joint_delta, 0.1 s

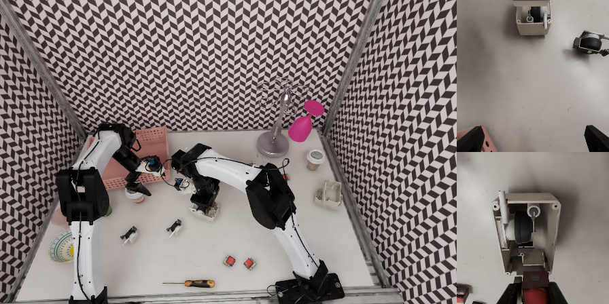R joints 44 126 110 -80 3 -18, 295 -32 83, -5 -11 -99, 88 -47 1, 28. L joints -8 138 126 -93 35 117, 397 157 100, -29 -53 -79, -88 48 0, 88. Camera -147 -36 874, 64 -9 -76, -14 -99 0

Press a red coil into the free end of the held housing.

R500510503498503502472 L500500500500500500501
